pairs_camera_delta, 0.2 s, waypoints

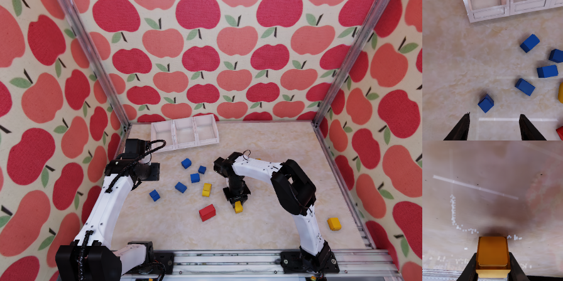R 115 282 876, 12 84 53, 96 -24 16, 31. L -244 129 809, 2 19 98, 100 -1 -2, 56. Camera 883, -2 -64 -77

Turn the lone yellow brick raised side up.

R: position x=+0 y=-9 z=-8 rotation rx=+0.3 ry=-0.1 rz=+0.1 grip=-12 | L: position x=+0 y=+0 z=+0 rotation rx=+0.1 ry=+0.0 rz=+0.0 grip=+1
